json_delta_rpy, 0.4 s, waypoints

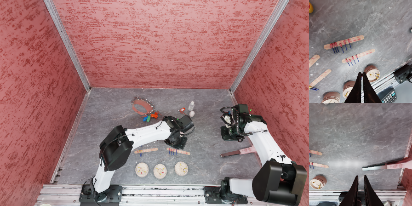R 255 -336 136, 21 0 -98, 0 -100 0, 12. L 220 -81 98, 7 -26 -96, -47 -86 20, 4. Camera -124 56 882, 63 -1 -77, 1 -100 1

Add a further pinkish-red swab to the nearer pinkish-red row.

{"right": {"position": {"x": 1.0, "y": 0.3, "z": 0.3}, "rotation": {"roll": -0.4, "pitch": 0.5, "yaw": -0.1}, "grip": 0.15}, "left": {"position": {"x": 9.5, "y": -16.2, "z": -37.9}, "rotation": {"roll": 7.6, "pitch": 15.3, "yaw": 14.4}, "grip": 0.00}}
